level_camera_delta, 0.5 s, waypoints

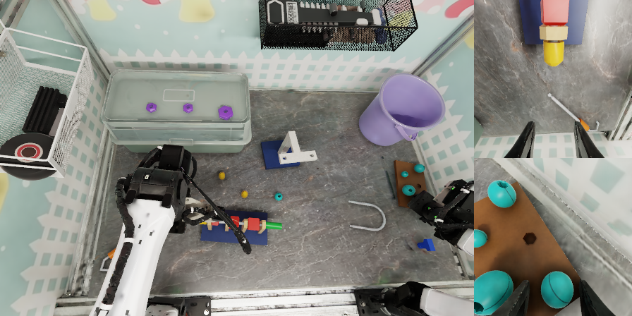R 666 724 173, 44 77 46, 73 -1 -68, 50. L -115 612 104, -8 100 0, -6 -1 -100, 36. Camera 750, 6 91 40, 100 -7 0

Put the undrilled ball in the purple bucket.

R503499500501500500501 L500500500500500500501
